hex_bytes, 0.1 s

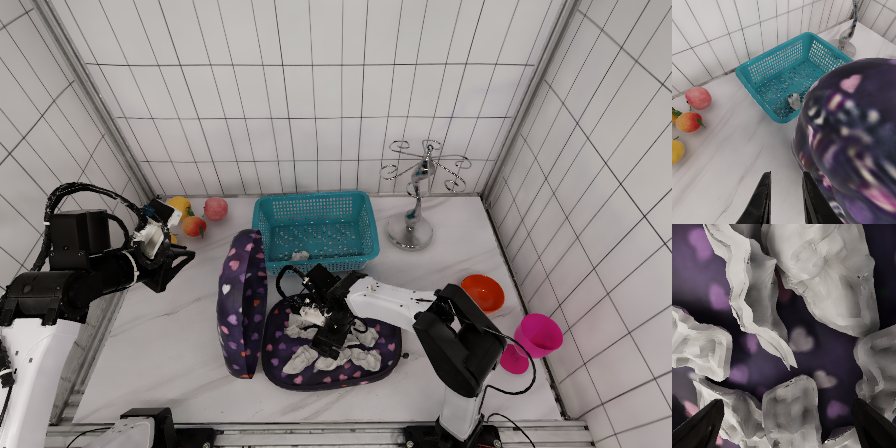R -15 848 354, -17 99 4, 36 3 93, 92. L -293 555 394, 44 60 67, 84 -1 -54, 20. Camera 887, 0 76 64, 100 0 0

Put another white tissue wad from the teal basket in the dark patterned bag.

81082A7827FB7F97FB02F800800800800800800C8C
